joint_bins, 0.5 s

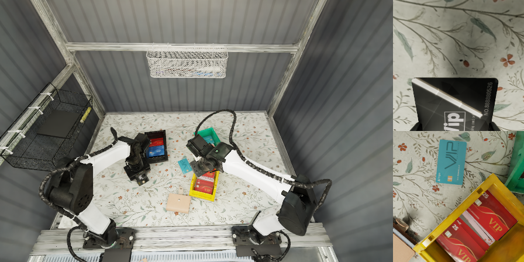R joints 46 83 70 -53 8 15, 244 -73 170, 36 20 -91, 50 -87 1, 0. L joints -20 96 63 -61 0 -56, 254 213 67, -7 4 -100, 58 -81 -7, 53. Camera -131 -49 871, 64 -2 -77, -2 -100 0

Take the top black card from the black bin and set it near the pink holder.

128 128 128 128 128 128 0 129 134 117 144 129 129 135
